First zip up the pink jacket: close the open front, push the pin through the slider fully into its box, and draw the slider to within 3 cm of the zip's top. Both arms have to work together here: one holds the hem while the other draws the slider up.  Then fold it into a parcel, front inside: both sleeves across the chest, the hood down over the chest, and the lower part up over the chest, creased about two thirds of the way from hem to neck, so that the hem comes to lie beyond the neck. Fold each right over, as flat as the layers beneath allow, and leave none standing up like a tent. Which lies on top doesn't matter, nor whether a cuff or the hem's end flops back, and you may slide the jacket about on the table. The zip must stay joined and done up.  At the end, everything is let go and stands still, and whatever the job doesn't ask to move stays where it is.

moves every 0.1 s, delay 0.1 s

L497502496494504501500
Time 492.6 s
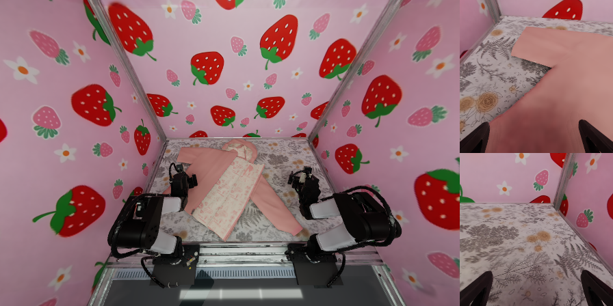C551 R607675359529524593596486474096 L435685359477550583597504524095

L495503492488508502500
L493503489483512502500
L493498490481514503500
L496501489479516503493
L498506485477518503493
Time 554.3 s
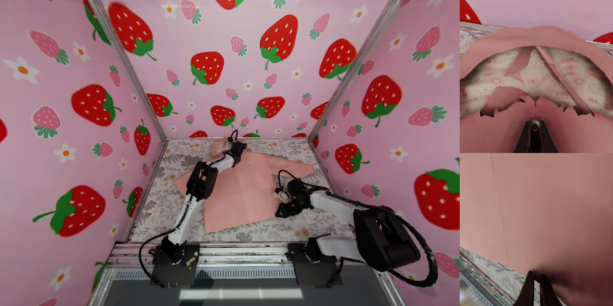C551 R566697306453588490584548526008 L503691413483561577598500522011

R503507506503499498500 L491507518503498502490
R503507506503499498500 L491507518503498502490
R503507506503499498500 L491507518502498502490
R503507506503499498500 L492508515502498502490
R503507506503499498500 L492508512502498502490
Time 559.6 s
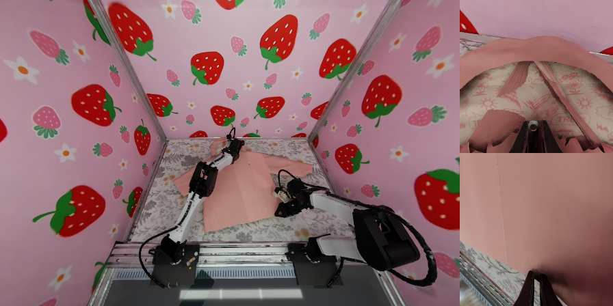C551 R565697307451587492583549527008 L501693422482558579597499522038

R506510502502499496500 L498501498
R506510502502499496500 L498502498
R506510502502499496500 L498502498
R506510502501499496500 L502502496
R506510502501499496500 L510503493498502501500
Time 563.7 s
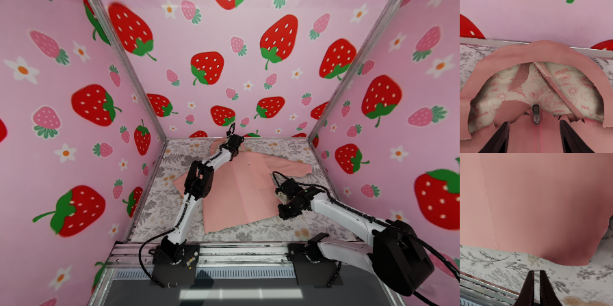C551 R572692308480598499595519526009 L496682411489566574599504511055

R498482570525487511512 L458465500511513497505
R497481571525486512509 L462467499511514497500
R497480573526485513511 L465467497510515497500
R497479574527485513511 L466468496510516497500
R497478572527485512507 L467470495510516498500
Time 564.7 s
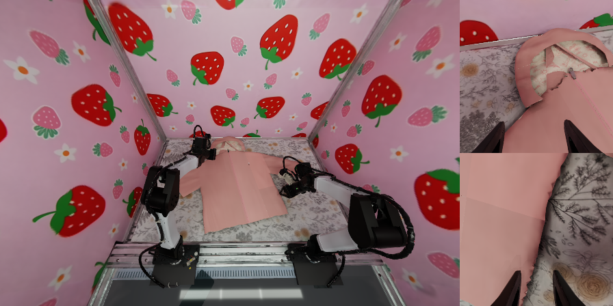C551 R580692341462590521583523552042 L468671396522564574597497474064

R503473573529486511507 L467477488508517500500
R504472574530486510511 L466478486507518500505
R505471574530485510511 L465481482506519501505
R505472571530486510507 L466485480505518501500
R507472571529486510512 L466488477504519501500
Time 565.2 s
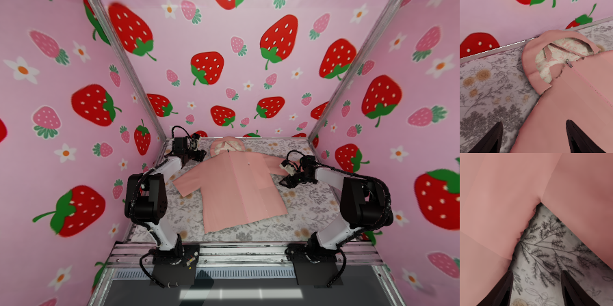C551 R584691359451582531574520564055 L455663390537560571590497456068

R507472568529486510512 L468489477503519501500
R507471566529487509507 L470489478503518501500
R504471553525489508500 L479488485503514500500
R503472547524490507511 L483484490505513500506
R502472543522491507511 L484484492505512500506
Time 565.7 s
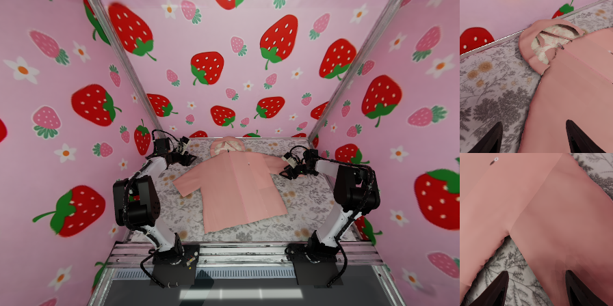C551 R587690373442573537566515573069 L446662382550561562580495441072

R504474543522491506507 L482486492505510501500
R505475540520492506500 L480489493504508501500
R504475537519493505500 L483493494503507500500
R503475534518494505500 L486494496503506500500
R503475531517494505500 L486496498503505500500
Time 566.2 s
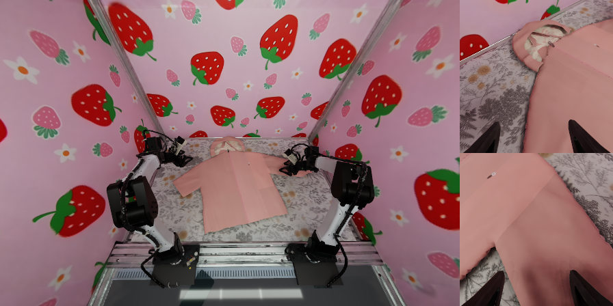C551 R588689380438568539562512577071 L442658378555560559575497433073

R504476530517495505500 L486498498502504500500
R505477530517495505500 L485499498502504499500
R504477528516495505500 L485500500501503499500
R503477526516496504500 L487502501
R502477524515496503500 L489505503
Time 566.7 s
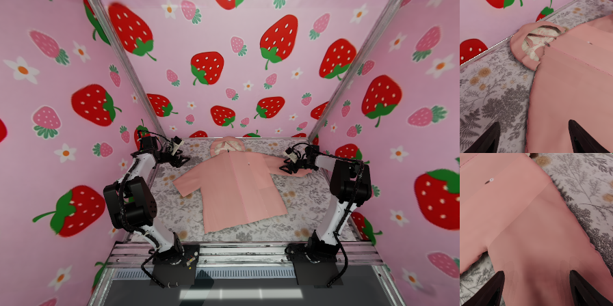C551 R589689383436566540560511579071 L440655376557559557572498430073

R502477522514497503500 L491507504
R502477522514497503500 L490507505
R502477521514497503500 L490506506
R502477521514497503500 L490506506
R502480519513497503500 L491505505
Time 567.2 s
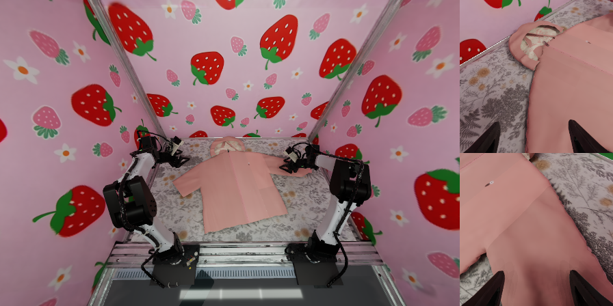C551 R589687385435563542560508580071 L439657376558559556571497430073

R501486514509498502500 L495502503
R500493507505499501500 L498498502
R499498503 L499497502
L499498502
hold
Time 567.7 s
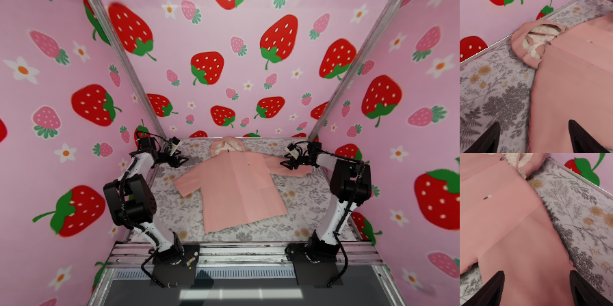C551 R589683389433558546558502581071 L438657377558558557571497430073

R500502499
R500502499
R500502499
R500502499
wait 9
R499513499
R497523499
R497530498
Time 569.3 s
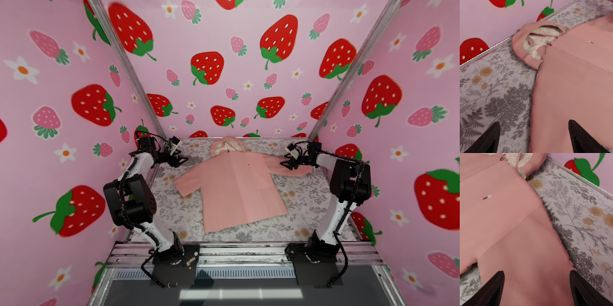C551 R589685389433558546558502581071 L438657377558558557571498430073

R498525498
R500519501
R500512503
R500512503
R499511501
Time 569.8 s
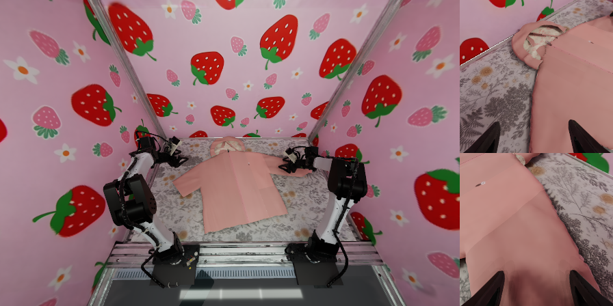C551 R589693388433559546558503581071 L438657377558558557571497430073

R499511500
R499510500
R499511500
R499513500
R499513499
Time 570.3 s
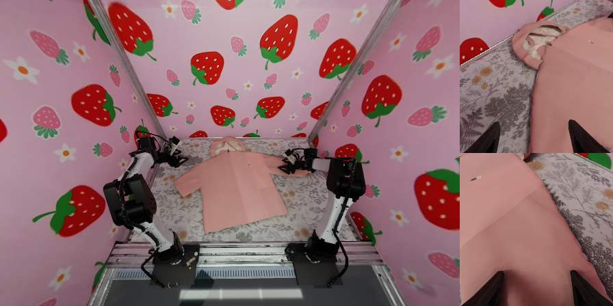C551 R589695389433558547558502581071 L438657377558558557571497430073

R499512498
R499511496
R499510496
R499510496
R499510496
R499510496
R499510496
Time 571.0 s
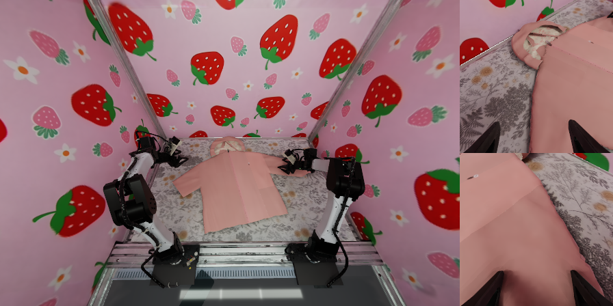C551 R589696389433557548558500581071 L438657377558558557571497430073

R499510496
R499510495497500500500
R499510495497500500500
R499509495496500500500
R500509495496501500494
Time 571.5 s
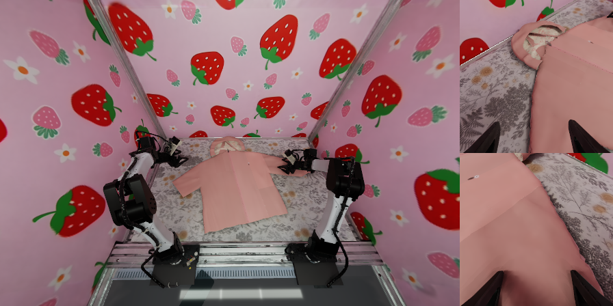C551 R589696390433556548558499582071 L438657377558558557571497430073

R500509495496501500494
R500509495496501500495
R500510494496501499505
R500510494495501499500
R500510494495501499490
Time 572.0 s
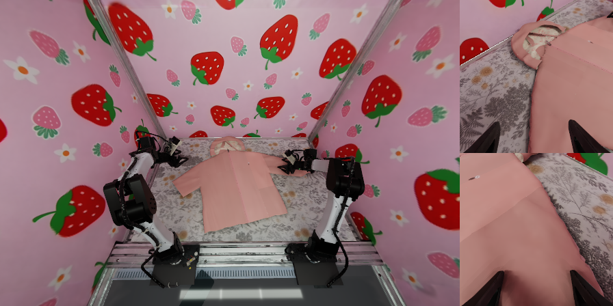C551 R589696390432556549558499582070 L438657377558558557571497430073

R500510494495501499490
R501510494495501499490
R501510495494502499495
R502510495494502499500
R502510495494502499500
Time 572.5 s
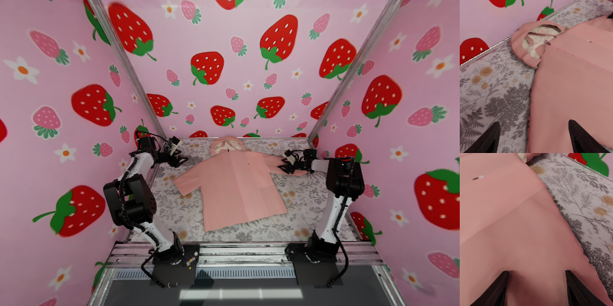C551 R588696390432555548557499582061 L438657377558558557571497430073

R502510495494502499500
R502510495495502499500
R502510495495502499489
R502510495494502499489
R502508495495502499493
R502506497497501498500
R502506497497501498500
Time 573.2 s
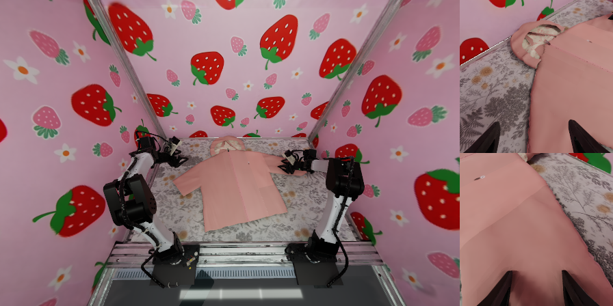C551 R588696389431555547557501582051 L438657377558558557571497430073

R502506497497501498500
R502506497497501498490
R502507497497501498490
R502506498498501498493
R503506498498501497500
R503506498498501497500
R503506498498501497500
R503506498498501497489
R503506498498501497489
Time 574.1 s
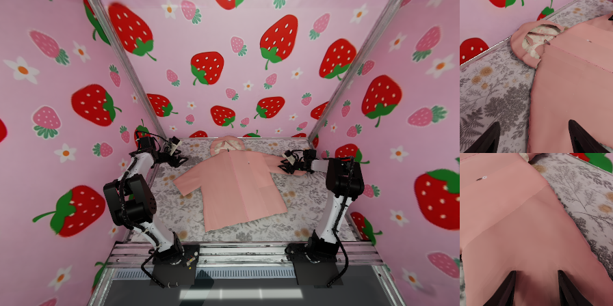C551 R588696389431555547557502582042 L438657377558558557571497430073

R504506499498501497493
R504506499498501497493
R503506499498501497493
R504506499498501497485
R504506499498501497490
R504506499498501497490
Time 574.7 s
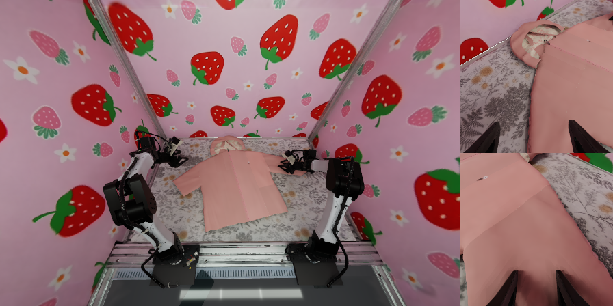C551 R588696389431555547557502582041 L438657377558558557571497430073

R503506499498501497490
R503506499498501497490
R504506499498501497490
R503506499498501497490
R503506499498501497490
R504506499498501497490
R504506499498501497490
R504506498498501497490
R503506499498501497490
R504506499498501497490
R503506499498501497490
R504506499498501497490
R504506499498501497490
R503506499498501497490
R503506499498501497490
R503505499498501497490
R502503499498501497490
R502502499498501497490
R501500500498501497490
R501499500498501497490
R501497501498501497490
R501498500498501497490
R501497501499501497490
R501498501499501497490
R501498501499501497490
R501498500499501497490
R501498500499501497490
R501497501499501497490
R501498501499501497490
R500496500500501490490
R499495500502501483490
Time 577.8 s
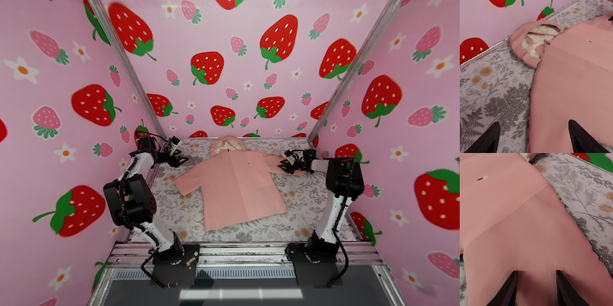C551 R588696389432556547557502582041 L438657377558558557571497430073

R498489500504502476490
R497484499505501471490
R497479499507500469490
R497477500508499468490
R498477499508499469490
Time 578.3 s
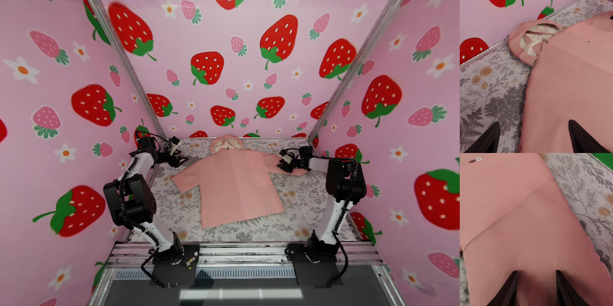C551 R585693388449571549557485581040 L438657377558558557571497430073

R497476499508499469490
R496477498509498470490
R494477498509498470490
R493477498509497471490
R493478498509497471490
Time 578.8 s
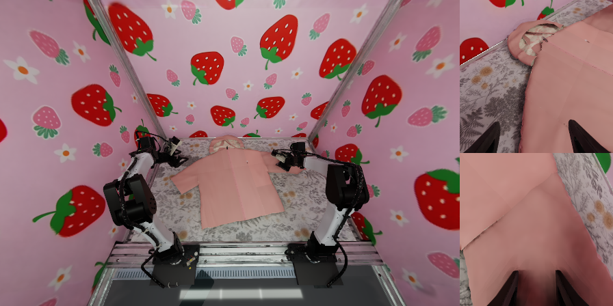C551 R581687387477581554547460579040 L438657377558558557571497430073

R492480497508497471490
R492482496508497470490
R491484496508497470490
R491485496507497471490
R491487495506497471490
